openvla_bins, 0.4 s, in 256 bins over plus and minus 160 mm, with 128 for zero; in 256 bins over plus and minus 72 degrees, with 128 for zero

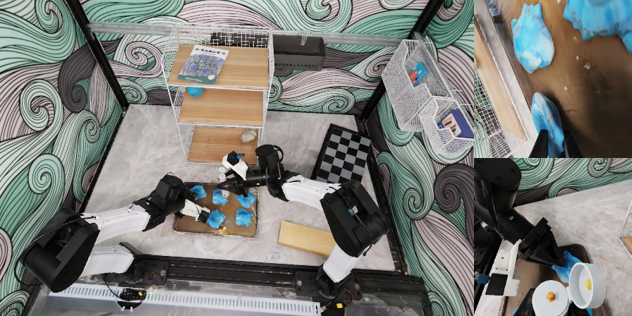R -52 81 844, -94 15 30, 12 -68 72, 27. L -160 142 935, 39 -6 92, -42 88 24, 14. Camera 894, 1 -56 -83

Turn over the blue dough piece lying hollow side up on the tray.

128 128 128 128 128 128 0 128 127 128 129 128 128 0
